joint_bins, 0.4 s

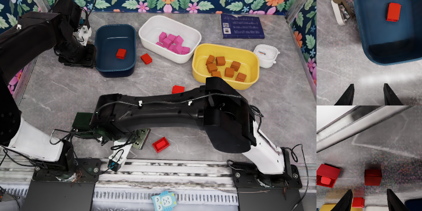R joints 83 131 108 -75 20 -70, 111 95 53, 30 -17 -94, 43 90 -2, 53. L joints -5 84 63 -48 0 -1, 329 275 128, 34 -3 -94, -9 -100 0, 46. Camera -133 20 693, 48 2 -88, 3 -100 0

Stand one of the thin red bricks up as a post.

125 130 116 144 128 124 143 128 128 128 128 128 128 127
